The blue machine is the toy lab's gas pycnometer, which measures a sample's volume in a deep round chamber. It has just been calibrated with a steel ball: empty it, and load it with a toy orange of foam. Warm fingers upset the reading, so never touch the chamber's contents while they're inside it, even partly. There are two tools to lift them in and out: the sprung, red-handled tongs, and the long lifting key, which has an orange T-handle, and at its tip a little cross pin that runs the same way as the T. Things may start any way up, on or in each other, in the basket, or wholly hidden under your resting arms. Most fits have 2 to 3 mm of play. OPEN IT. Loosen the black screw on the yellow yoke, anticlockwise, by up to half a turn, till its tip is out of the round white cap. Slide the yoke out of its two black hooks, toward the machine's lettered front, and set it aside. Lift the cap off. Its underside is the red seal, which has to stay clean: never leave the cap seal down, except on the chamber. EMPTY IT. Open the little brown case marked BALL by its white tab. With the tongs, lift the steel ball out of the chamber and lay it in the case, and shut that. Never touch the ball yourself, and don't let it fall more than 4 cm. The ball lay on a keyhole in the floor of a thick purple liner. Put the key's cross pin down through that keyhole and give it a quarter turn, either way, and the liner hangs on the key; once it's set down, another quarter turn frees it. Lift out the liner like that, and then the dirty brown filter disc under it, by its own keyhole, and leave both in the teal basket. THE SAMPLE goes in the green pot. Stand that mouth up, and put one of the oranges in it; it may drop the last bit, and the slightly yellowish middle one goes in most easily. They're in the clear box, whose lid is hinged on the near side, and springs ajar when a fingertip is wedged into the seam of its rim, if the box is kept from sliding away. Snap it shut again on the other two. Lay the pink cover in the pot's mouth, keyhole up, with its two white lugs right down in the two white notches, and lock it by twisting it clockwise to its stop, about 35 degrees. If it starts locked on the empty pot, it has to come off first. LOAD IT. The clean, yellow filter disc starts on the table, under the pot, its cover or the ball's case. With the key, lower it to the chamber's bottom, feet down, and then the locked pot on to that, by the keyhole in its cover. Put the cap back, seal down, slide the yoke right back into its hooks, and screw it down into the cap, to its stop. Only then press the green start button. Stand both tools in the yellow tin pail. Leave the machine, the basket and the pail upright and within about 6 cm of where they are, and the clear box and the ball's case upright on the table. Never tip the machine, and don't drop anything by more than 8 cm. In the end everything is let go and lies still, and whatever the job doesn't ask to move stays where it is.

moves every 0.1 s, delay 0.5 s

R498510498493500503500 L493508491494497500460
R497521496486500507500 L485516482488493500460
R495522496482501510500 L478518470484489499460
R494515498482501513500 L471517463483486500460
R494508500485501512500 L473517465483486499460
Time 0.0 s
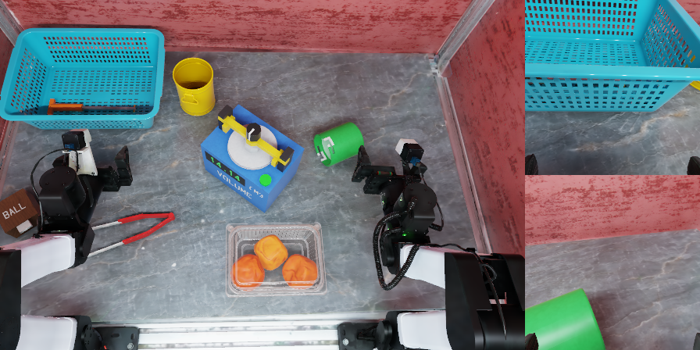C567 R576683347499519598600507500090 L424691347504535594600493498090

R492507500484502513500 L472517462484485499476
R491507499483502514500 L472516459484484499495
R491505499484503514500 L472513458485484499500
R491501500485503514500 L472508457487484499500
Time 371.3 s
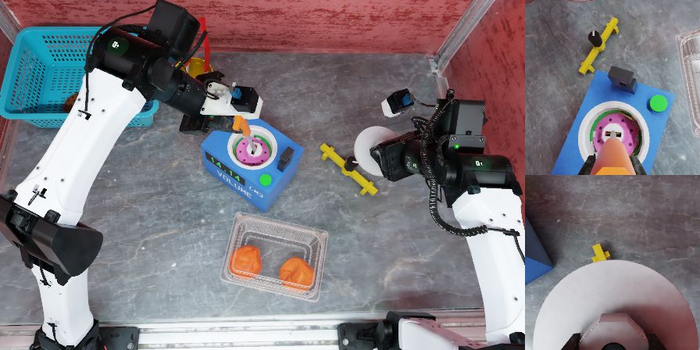C567 R567664337477580556593500538036 L499647337570571498474523406018

L502501497
L502499497
L502497496502501501490
L502496496
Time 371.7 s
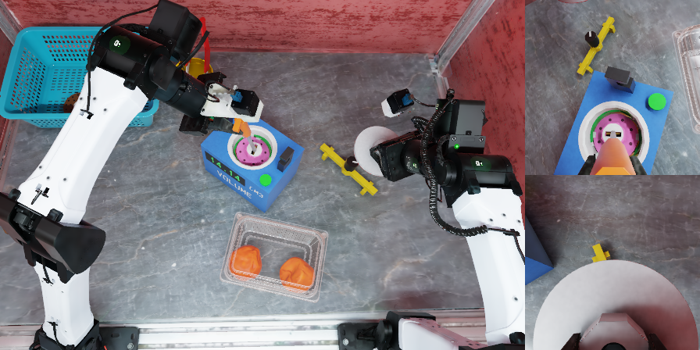C567 R567664337477580556593500538036 L499647337569572497471524408018

L501494495503501500490
L501492494503501500490
L500489494504501499490
L500486493505501499490
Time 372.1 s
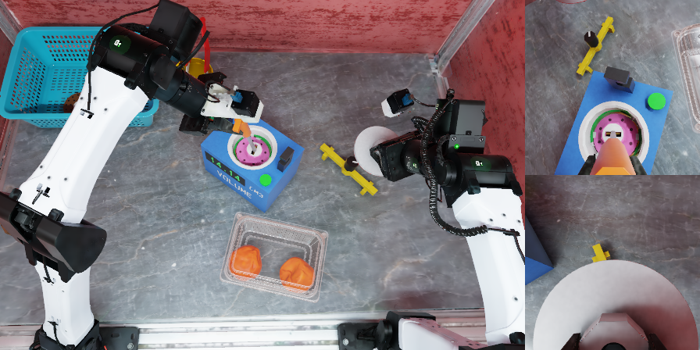C567 R567664337477580556593500538036 L499647337569572497470524408018

L499483491505501499490
L499482491506501498490
L498480491506500498490
L498480492505500498490
L499480492505500498490
L499480492504500497490
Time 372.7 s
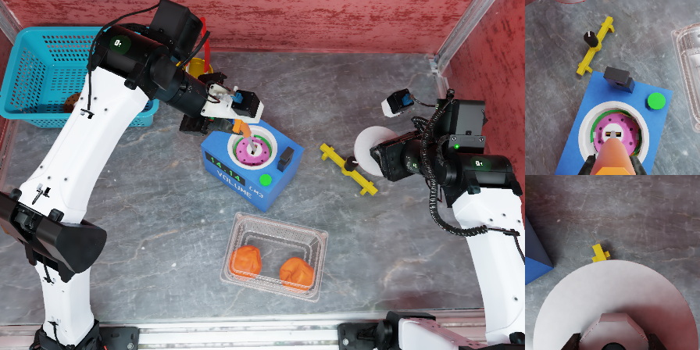C567 R567664337477580556593500538036 L499647337569572497470525408018

L499480492504500497490
L499480492504500497490
L499480492504500497490
L500481493504500497490
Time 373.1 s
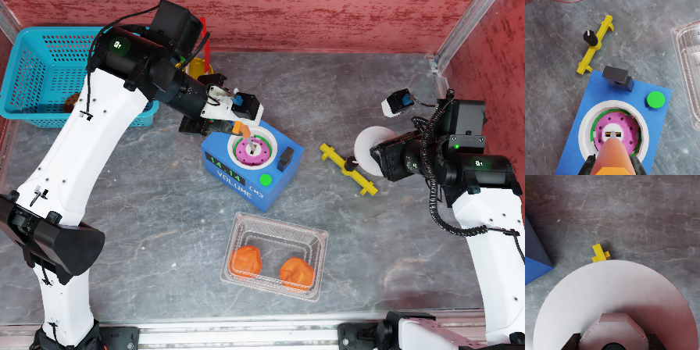C567 R567664337477580556593500538036 L499647336569573497469526408018

L501482495504501496490
L503483497504501496490
L504486498503501495490
L505489500502501496490
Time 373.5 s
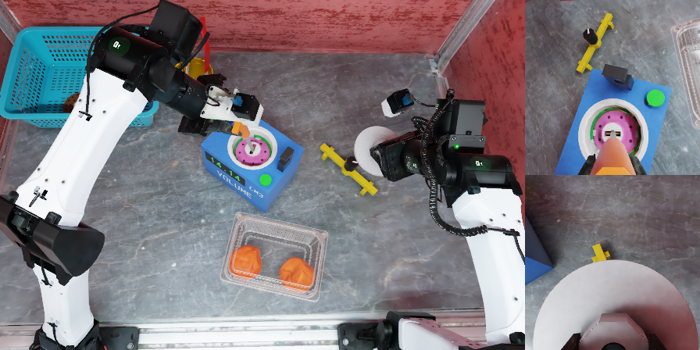C567 R567664337477580556593500538036 L498647336568574498469526408018

L505491500502501496490
L505494501501501497490
L504495501501501497490
L503495502501501497490
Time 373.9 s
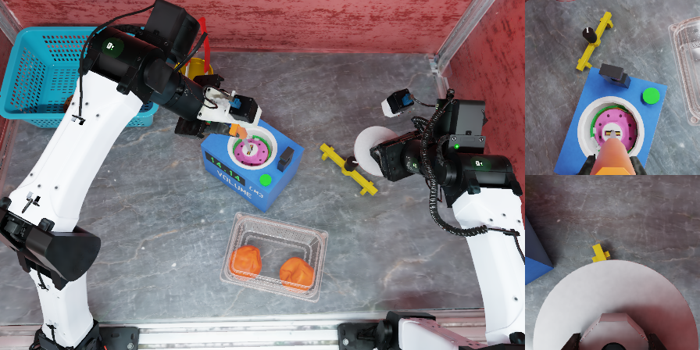C567 R567664337477580556593500538036 L497645335567574500469527409018

L502497502
L502499503
L501501503
L500502503
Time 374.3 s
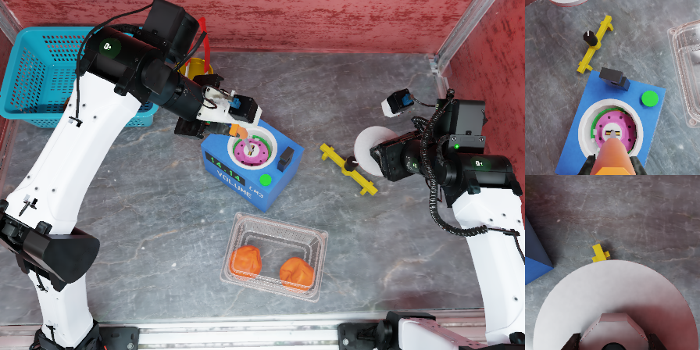C567 R567664337477580556593500538036 L498643334568573499469528409018

L500502502
L499502501
L499502501
L499502501
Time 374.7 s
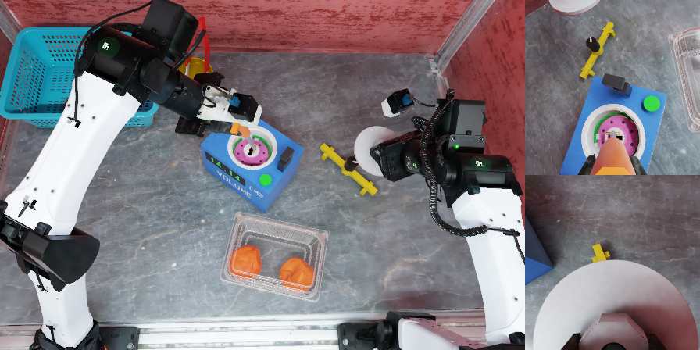C567 R567664337477580556593500538036 L498642334570572499469529409018

L499502501
L499502501
L500502501
L500502501
L500500502498496500490
L500497504495491500490
L500492505493485499490
L499487506491480498490
R494496498497500499490 L498483506491477498490
R488492495495499499490 L496480505492476498490
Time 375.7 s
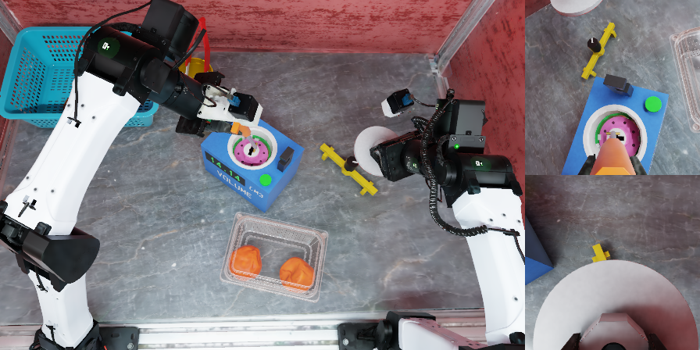C567 R567664337477580556593500538036 L498642334570571500470529409018

R478483497494499499490 L496479505493477499490
R470476499494498499490 L497480505495479499490
R472479500494499499490 L498483506497483499490
R472483501494499499490 L496477510501483497490
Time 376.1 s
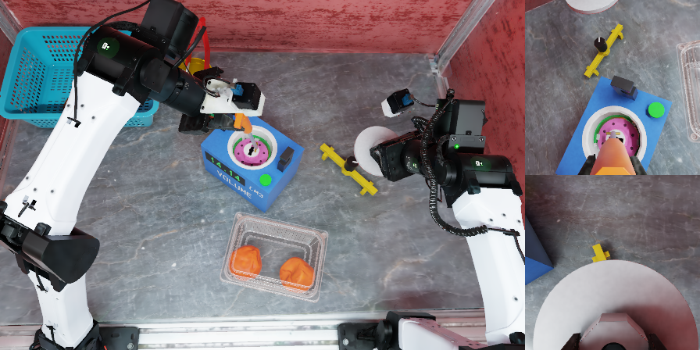C567 R567663336477580555593500538036 L499639336572570505486521403018

R471488502494499499490 L493467515506483496490
R468489503495498498490 L492461518509483495490
R464491504496497498490 L489459522510482494490
R463492505496497498490 L487461525510481493490
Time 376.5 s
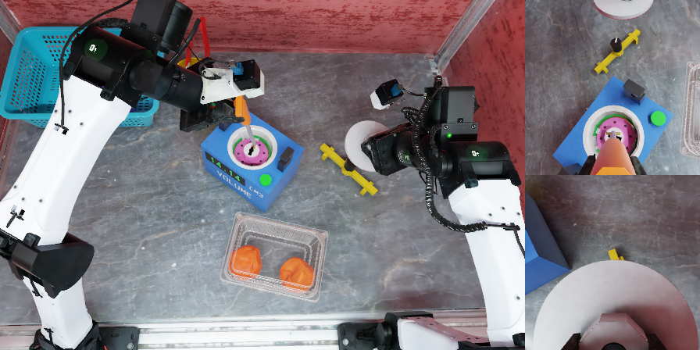C567 R558655337475581553590500543036 L498636337571570511502514401018

R463494506497497498490 L486465526509481494490
R463497507497497498490 L483469529508479494490
R462499506497496497490 L481471530508478494490
R462499506497496497490 L481477530506478495490
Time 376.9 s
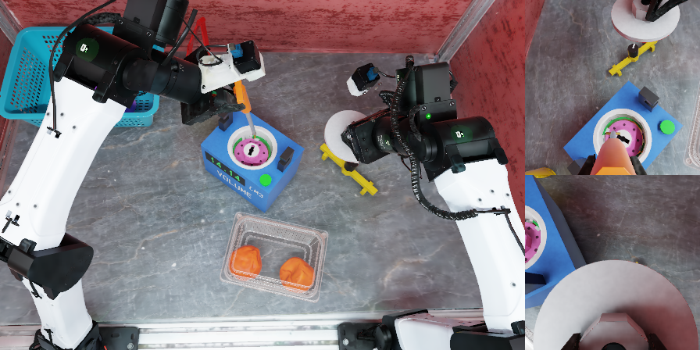C567 R546651339472583549588501548036 L498629341572566523515517403018

R461502507498496497490 L480483530505478495490
R461506507498496497490 L479487530503477496490
R463508506498497497490 L478490529503478496490
R464514507498497497490 L477492529502477496490
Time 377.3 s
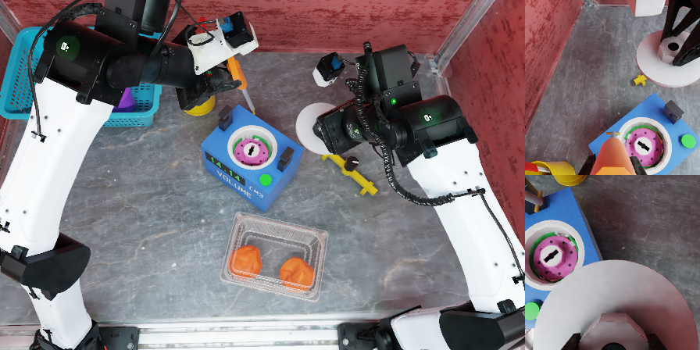C567 R533648341469584546584502554036 L495623347570561536531520407018

R465518507498497497490 L476495530501477496490
R468520507499498497490 L476495528501477496490
R471526508500498498490 L474497530501476495490
R474530509501499499490 L471503532500474495490
